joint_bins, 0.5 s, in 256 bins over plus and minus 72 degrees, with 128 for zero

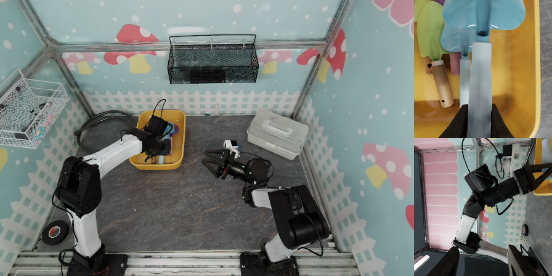R joints 15 90 28 81 -56 108, 305 -84 241, 32 93 18, 1 18 -98, 55. L joints -27 113 90 -40 -7 -24, 439 114 96, 44 -8 -89, -2 -100 8, 24. Camera -118 -86 887, 62 0 -78, 1 -100 0

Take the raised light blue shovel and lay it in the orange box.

128 128 128 128 128 128 153 127 131 130 128 123 129 0
